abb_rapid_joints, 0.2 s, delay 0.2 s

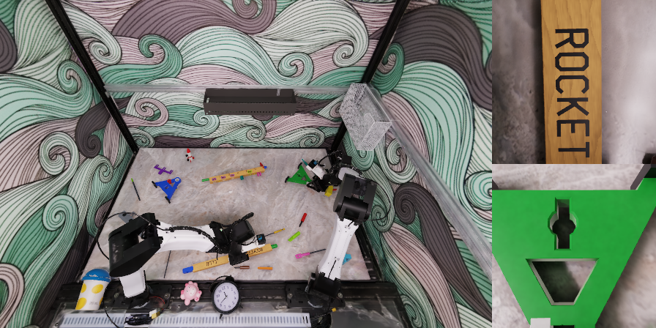R joints -22 135 98 -37 -37 -66, 498 -396 22, 44 48 -76, 75 -66 1, 57. L joints -65 105 58 -22 4 10, 146 -52 23, 9 -35 -93, -97 -23 -1, 47. Camera -134 -53 896, 65 -1 -76, 0 -100 1
T_ROB_R: MoveAbsJ [-21.8,134.8,97.9,-37.3,-37.2,-65.5], vmax, fine, tool0;
T_ROB_R: g_MoveTo 57.4;
T_ROB_L: MoveAbsJ [-65.3,105.2,58.2,-22.3,3.7,9.6], vmax, fine, tool0;
T_ROB_L: g_MoveTo 46.5;

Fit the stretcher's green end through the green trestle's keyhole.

T_ROB_R: MoveAbsJ [-21.4,135.4,97.4,-37.3,-37.0,-65.2], vmax, fine, tool0;
T_ROB_R: g_MoveTo 57.3;
T_ROB_L: MoveAbsJ [-65.3,105.3,57.0,-21.2,3.4,8.7], vmax, fine, tool0;
T_ROB_L: g_MoveTo 45.6;
